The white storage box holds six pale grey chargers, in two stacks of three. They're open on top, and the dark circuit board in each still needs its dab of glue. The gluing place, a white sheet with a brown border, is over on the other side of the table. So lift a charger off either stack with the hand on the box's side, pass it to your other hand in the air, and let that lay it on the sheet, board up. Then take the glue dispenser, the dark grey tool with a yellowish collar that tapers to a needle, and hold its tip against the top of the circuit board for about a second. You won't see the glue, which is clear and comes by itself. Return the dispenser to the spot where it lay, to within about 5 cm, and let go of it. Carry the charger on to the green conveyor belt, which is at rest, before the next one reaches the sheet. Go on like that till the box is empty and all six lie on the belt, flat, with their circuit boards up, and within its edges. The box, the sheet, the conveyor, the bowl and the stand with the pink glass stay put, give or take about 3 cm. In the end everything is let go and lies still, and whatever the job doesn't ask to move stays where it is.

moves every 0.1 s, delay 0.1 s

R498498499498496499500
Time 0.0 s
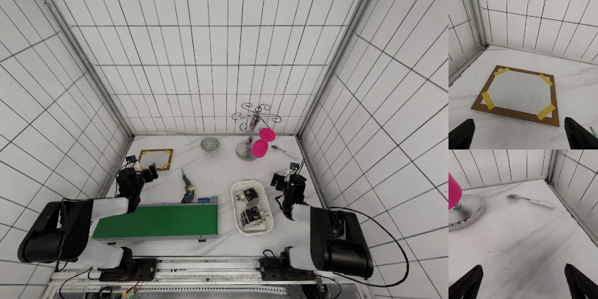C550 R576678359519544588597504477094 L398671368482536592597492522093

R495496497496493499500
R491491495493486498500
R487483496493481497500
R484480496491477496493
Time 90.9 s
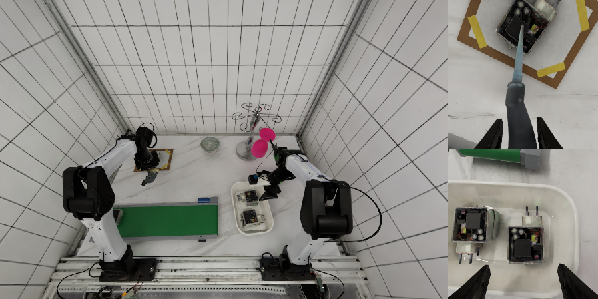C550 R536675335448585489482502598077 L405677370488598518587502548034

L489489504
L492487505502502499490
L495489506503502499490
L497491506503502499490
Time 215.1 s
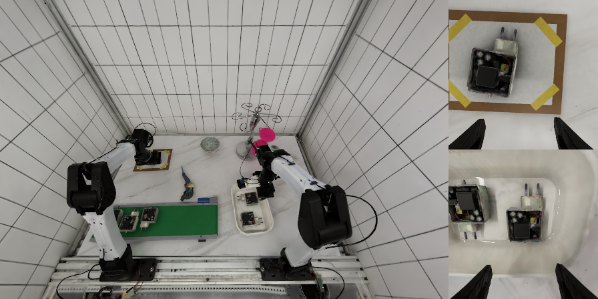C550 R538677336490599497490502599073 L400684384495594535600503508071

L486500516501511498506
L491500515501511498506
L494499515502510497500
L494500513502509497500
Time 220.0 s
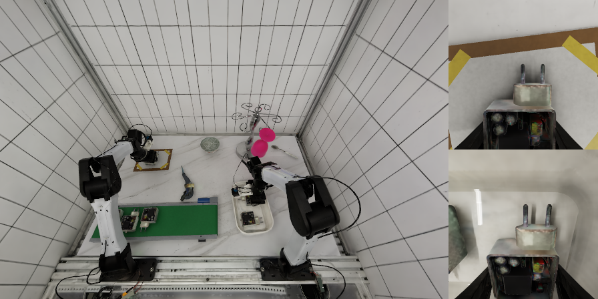C550 R533696335490599497490502599067 L391696396503593536600500492058

L500500498499500500488
L500500498499500500488
R501499500500500500478
R501499500500500500478
R500499500500500500487
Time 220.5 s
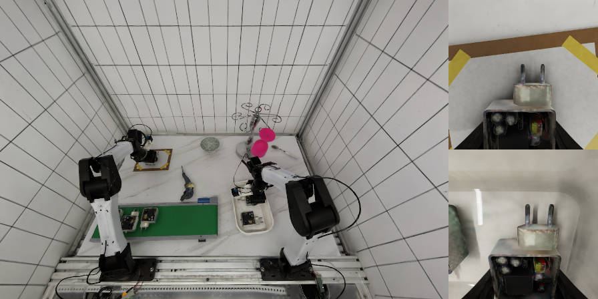C550 R533696335490599497490502599059 L391696396503593536600500492058

R500499500500500500487
R500499501500500500487
L500489499
L500478500
R500492500 L501464498
R500485499 L502451499
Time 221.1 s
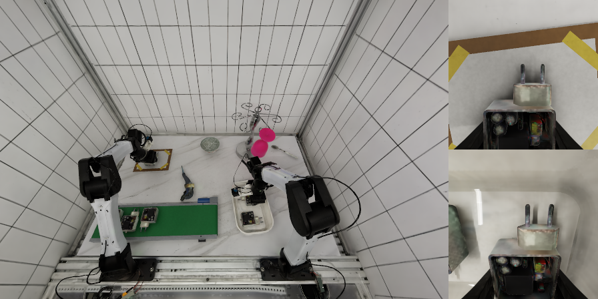C550 R533696335490599497490502599059 L391696394503595532600500492058

R500480498 L503442501505500500490
R499467499 L509442492507500501490
R499456500 L514444483509499501490
R498451499503500501490 L519451475509499501490
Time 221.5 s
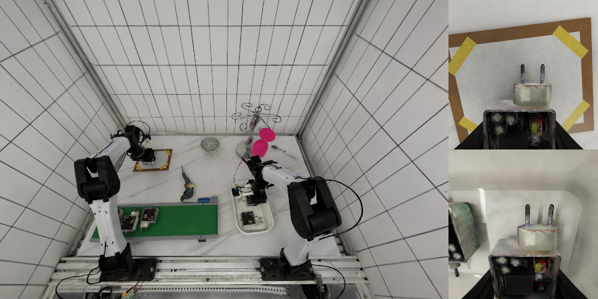C550 R533691334491599495490504599059 L391687390503596529600499492058

R499454497 L521463471508498500490
R500459493 L521473473508498500490
R501462492 L520479474508497500490
R501472494 L513480488509497500490
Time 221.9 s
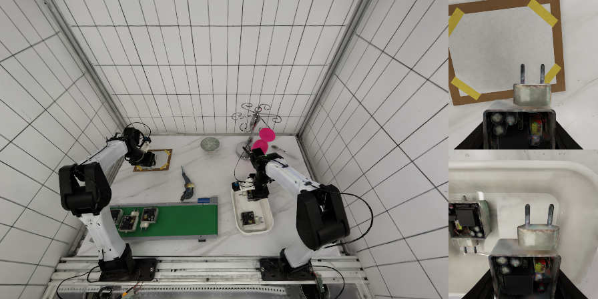C550 R533679334490599497489502599059 L398681376503596527600500492058

R500475495 L513478490511497500490
R500478496 L514477487511497500490
R499476497 L518479477510497500490
R499479499 L515478487510498500490
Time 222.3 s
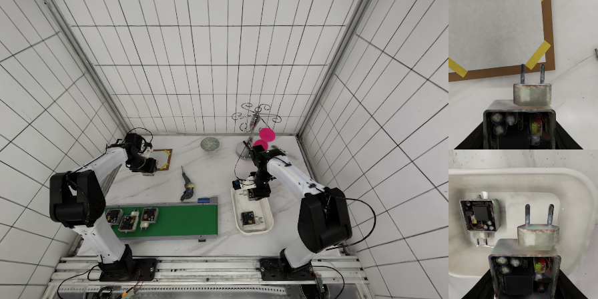C550 R533673332491599495489504599059 L403680366502596527600500494058

R499481499 L514479488510498500490
R499482499 L515481485510497500490
R499482500 L518483475509497499490
R499484502 L515483485509497499490
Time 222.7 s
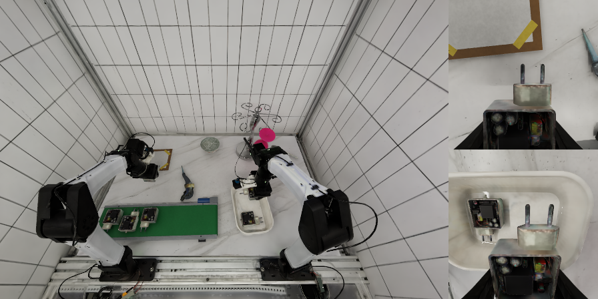C550 R533670332491599494489505599059 L408678356501596528600501494058

R499487502 L514482487509497499490
R499489502 L515484483508496499490
R499490502 L518487472507496499490
R498490503503500501490 L515486482507497499490
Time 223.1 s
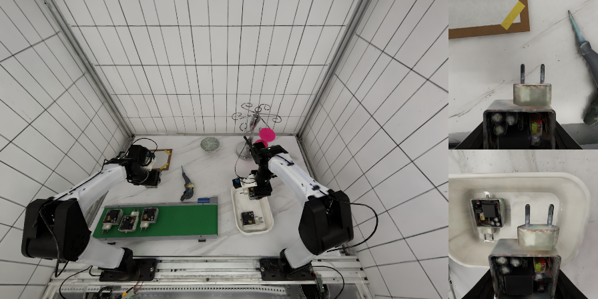C550 R533669331491599494489505599059 L414676347501596530600501495058

R498490503503500501490 L514486482507496499490
R498491503503500501490 L514488479507496499490
R499494502 L517490469506496499490
R500498500 L513489479506497499490
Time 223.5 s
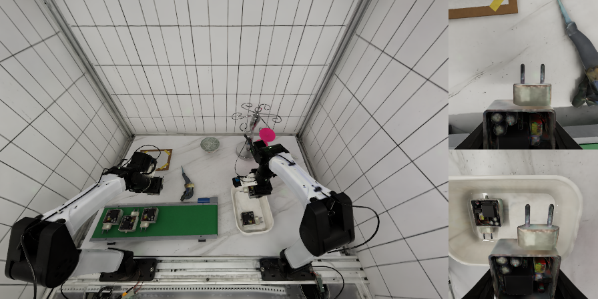C550 R533666332490599497489502599059 L419675338500595531600501496058

L512488480506495499490
L514491477505495499490
L517492468504495499490
L513492478504496499490
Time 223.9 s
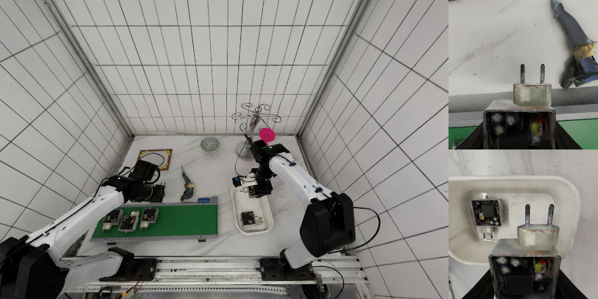C550 R533666332490599497489502599059 L424673328500595532600502496058

L510492478504494499490
L511493475504493499490
L515493466504494499490
L511493476504494498490
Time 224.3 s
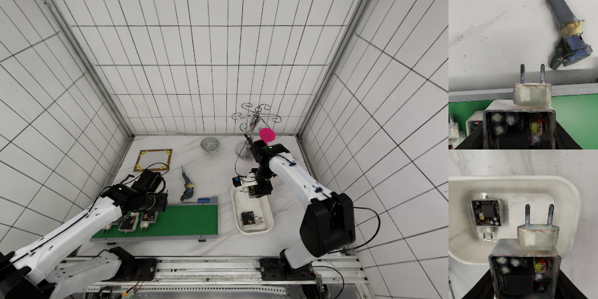C550 R533666332490599497489502599059 L430672318499595533600502496058

L508496479504493499490
L507499480504492499490
L509500478504494499490
L507498483504493498490
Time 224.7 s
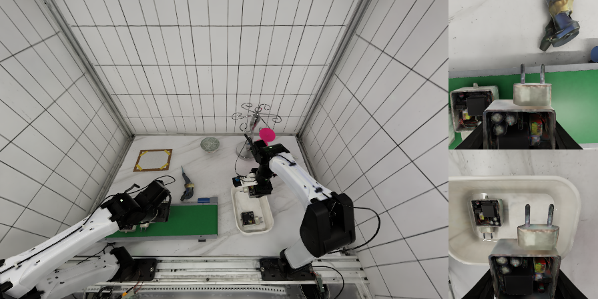C550 R533666332490599497489502599059 L434672309499594533600503496058

L503501491504492498490
L501505495504493499490
L501508497504495499490
L502506499505496498490
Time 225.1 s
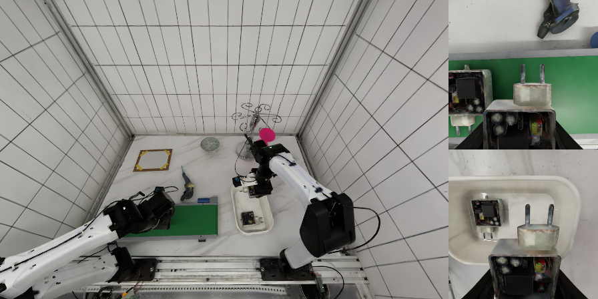C550 R533666332490599497489502599059 L436673304497595532600503499058

L503503503505497497490
L504502506506497497490
L504502507506497496490
L504504507505498497490
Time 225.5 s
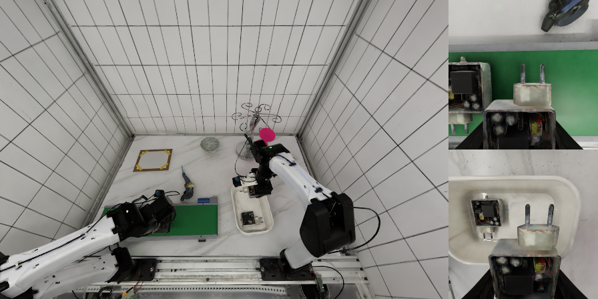C550 R533666332490599497489502599059 L435676302496595532600504501058

L504503507505498497490
L505500507505499497490
L504499507505499497490
L504498507505499497490
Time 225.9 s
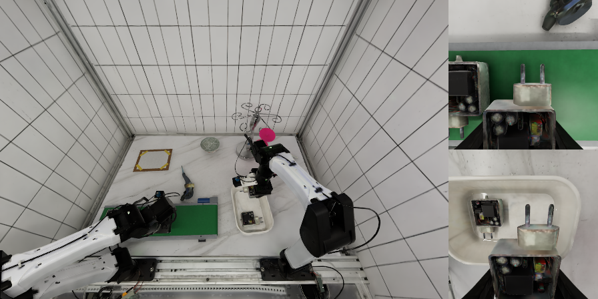C550 R533666332490599497489502599059 L435678302496595532600504502058

L503498507505499498490
L503497507505499498490
L503497506505499498490
L503497505504499498490
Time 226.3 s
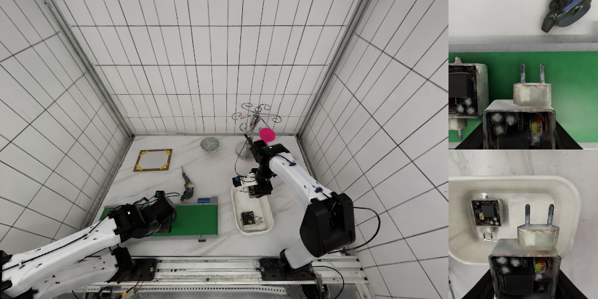C550 R533666332490599497489502599059 L436678303496594533600503502058

L502497504503499498490
L501498503
hold
hold
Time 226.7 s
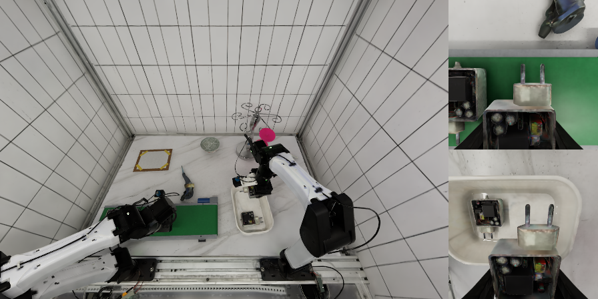C550 R533666332490599497489502599059 L436677304498593536600502503058

hold
hold
L500507500
L500514500
L500516500
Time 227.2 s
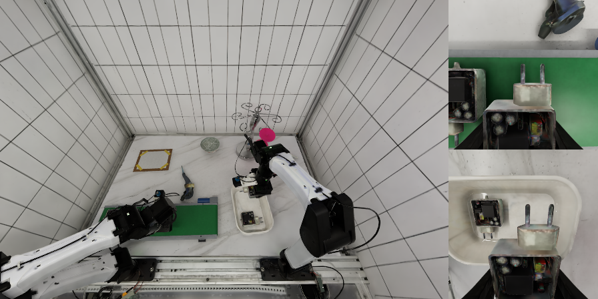C550 R533666332490599497489502599059 L436678304498593537600501503058

L501514501
L503507502
L503504502
L502501502
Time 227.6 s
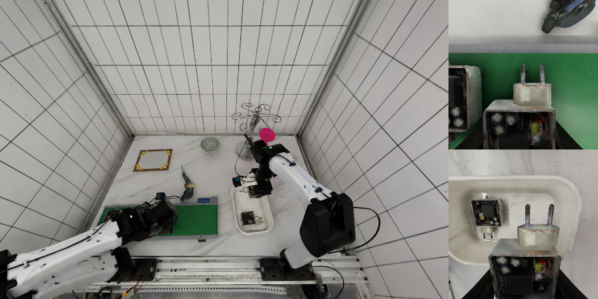C550 R533666332490599497489502599059 L436682303498593537600501503058

L501502501
hold
L500502500
L500502500499500501516
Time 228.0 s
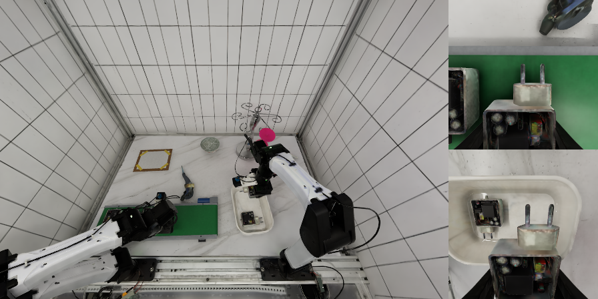C550 R533666332490599497489502599059 L437682304498593537600501503058

L500501500499500501516
L500500500499500500512
hold
hold
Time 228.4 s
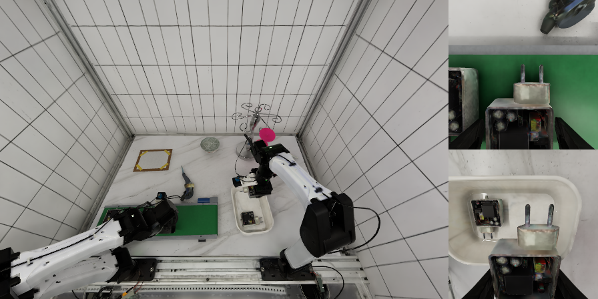C550 R533666332490599497489502599059 L436683304497593536600502503073

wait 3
L501488499
L501476499
L502462500501501499500
L502455500501502499500
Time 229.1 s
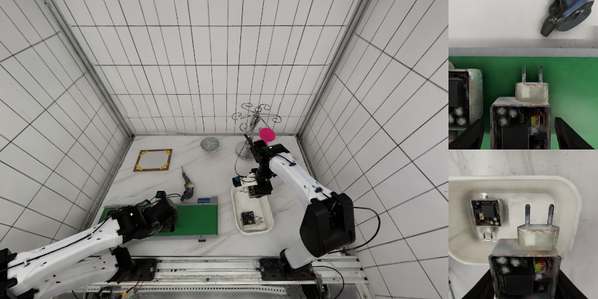C550 R533666332490599497489502599059 L437679304497593537600501503073

L500454498500503499500
L497471495499503501500
L501480498502510500500
L505485501505516498500
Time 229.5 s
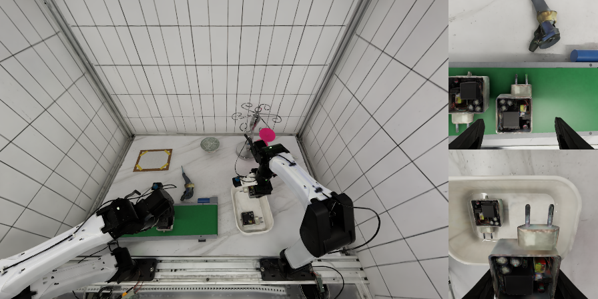C550 R533666332490599497489502599059 L438666306501592540600498502073

L512484506508521494500
L517485511511523491500
L521488513512525490500
L523492512513526491500
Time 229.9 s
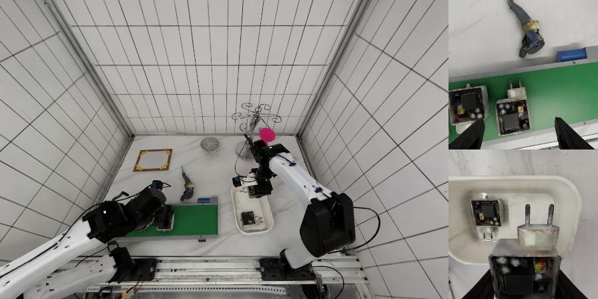C550 R533666332490599497489502599059 L440661308513588546599493486073

R493499500499499504490 L526491512513527491505
R487498501499498508490 L528489513514528490505
R474496501497497515490 L528487514515528489500
R465494502496496520490 L529486514515529488500
